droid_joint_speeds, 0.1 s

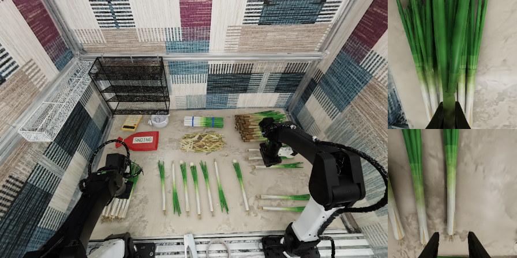R joints 5 105 77 -63 8 94, 330 -301 70, -2 -14 -99, -100 -1 2, 36. L joints 5 67 41 -50 -13 15, 216 360 76, 19 25 -95, -13 -95 -27, 13. Camera -45 51 798, 63 -1 -78, -4 -100 -1

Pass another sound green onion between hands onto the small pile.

[-0.02, 0.17, -0.16, 0.32, -0.03, 0.03, 0.61, 0.06, 0.10, -0.21, 0.34, 0.01, 0.05, 0.88]
